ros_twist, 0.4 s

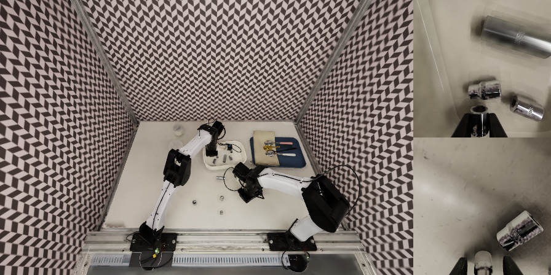R 193 -138 17, -1 -1 -100, 48 -88 0, 32. L 449 36 30, 13 -7 -99, -99 -2 -13, 16. Camera -111 55 882, 63 1 -78, 0 -100 -2

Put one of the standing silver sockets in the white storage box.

right_twist: {linear: {x: 0.000, y: 0.000, z: -0.001}, angular: {x: -0.01, y: 0.01, z: 0.00}}
right_gripper: {position: 0.000}
left_twist: {linear: {x: -0.029, y: 0.006, z: 0.123}, angular: {x: -0.08, y: -0.07, z: 0.12}}
left_gripper: {position: 0.027}
